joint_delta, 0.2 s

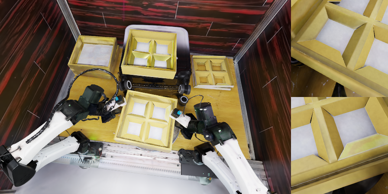R joints 25 36 36 -58 -25 -32, 122 -165 155, 25 60 -76, 91 -42 -3, 0. L joints -34 47 41 -44 23 27, 159 118 176, 26 -65 -72, -93 -37 -1, 0. Camera -132 -25 914, 46 3 -89, 8 -100 1

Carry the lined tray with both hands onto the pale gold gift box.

R512514587535456540500 L489506573499564475500
